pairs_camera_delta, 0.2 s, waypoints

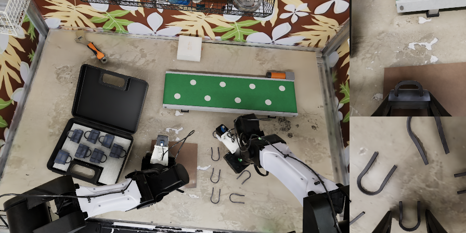R 201 142 873, -10 27 96, 79 -57 24, 46. L -43 123 858, 8 -43 90, 99 16 -1, 44. Camera 875, 1 -37 -93

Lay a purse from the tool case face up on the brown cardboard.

R: position x=+0 y=+0 z=+0 rotation rx=+0.1 ry=+0.0 rz=+0.0 grip=-1 | L: position x=+29 y=-21 z=-26 rotation rx=+12.9 ry=+9.7 rz=+6.5 grip=-11
